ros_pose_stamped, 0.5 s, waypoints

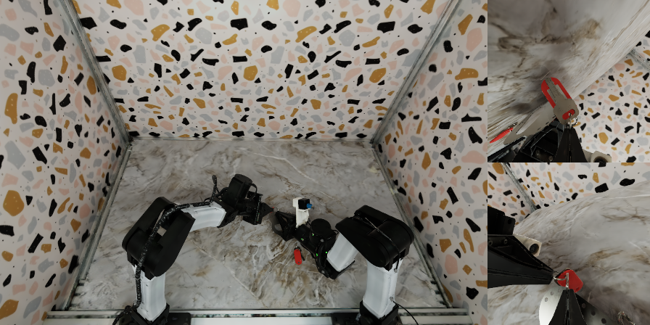R 330 -73 56, 75 62 -22, 50 -76 -42, 2. L 342 -40 75, 26 -78 -56, 77 -18 61, 2. Camera -115 75 875, 64 -2 -77, -1 -100 2
right_pose: {position: {x: 0.3302, y: -0.0732, z: 0.0558}, orientation: {x: -0.775, y: -0.093, z: -0.527, w: 0.336}}
right_gripper: {position: 0.0019}
left_pose: {position: {x: 0.3418, y: -0.0395, z: 0.0747}, orientation: {x: 0.763, y: 0.448, z: -0.096, w: 0.456}}
left_gripper: {position: 0.0019}

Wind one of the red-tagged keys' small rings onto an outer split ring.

right_pose: {position: {x: 0.3298, y: -0.0713, z: 0.0577}, orientation: {x: -0.773, y: -0.095, z: -0.527, w: 0.340}}
right_gripper: {position: 0.0001}
left_pose: {position: {x: 0.3401, y: -0.0310, z: 0.0715}, orientation: {x: 0.766, y: 0.448, z: -0.091, w: 0.451}}
left_gripper: {position: 0.0000}
